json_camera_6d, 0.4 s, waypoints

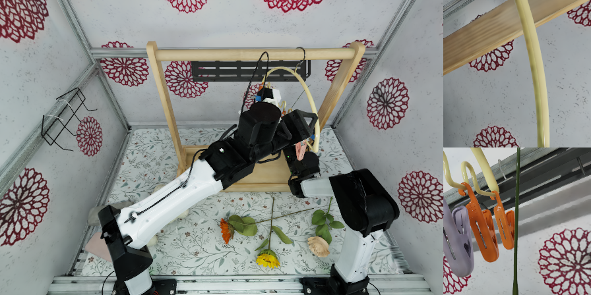R 228 -84 771, -26 -92 30, 84 -6 54, 1. L 209 -63 502, 82 -38 43, 34 -27 -90, 45. Camera 798, 0 -64 -77
{"right": {"position": [0.228, -0.084, 0.771], "rotation": [0.483, -0.393, -0.783, 0.837, -0.057, 0.545], "gripper": 0.001}, "left": {"position": [0.209, -0.063, 0.502], "rotation": [-0.455, -0.886, 0.092, 0.343, -0.269, -0.900], "gripper": 0.045}}

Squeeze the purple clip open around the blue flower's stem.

{"right": {"position": [0.228, -0.084, 0.771], "rotation": [0.487, -0.392, -0.781, 0.833, -0.060, 0.549], "gripper": 0.000}, "left": {"position": [0.154, -0.065, 0.487], "rotation": [-0.388, -0.921, -0.030, 0.320, -0.103, -0.942], "gripper": 0.046}}
